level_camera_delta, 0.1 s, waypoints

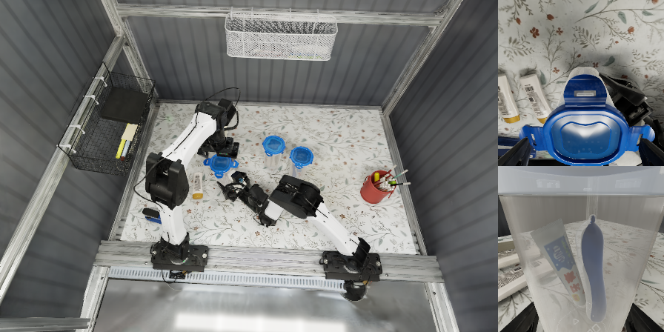R -103 959 504, -71 2 70, 70 -1 71, 71. L -116 831 524, 0 100 0, 99 1 -12, 96. Camera 1001, -1 86 50, 100 1 0

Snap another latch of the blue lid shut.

R500500500501500499459 L502500499499500499501
